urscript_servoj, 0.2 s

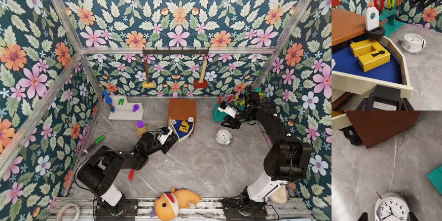R joints -5 98 86 -59 -31 -58, 386 -257 177, 31 48 -82, 85 -53 0, 39. L joints -32 92 28 51 24 3, 311 29 130, 53 -82 -23, -83 -55 4, 35. Camera -119 66 889, 64 1 -77, 0 -100 -1
servoj([-0.0906, 1.7150, 1.5031, -1.0300, -0.5401, -1.0044]) # right
rq_move(147) # right
servoj([-0.5519, 1.6042, 0.4800, 0.8933, 0.4252, 0.0527]) # left
rq_move(158) # left

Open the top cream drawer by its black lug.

servoj([-0.3832, 1.5988, 0.5178, 0.7731, 0.7595, 0.2243]) # left
rq_move(171) # left
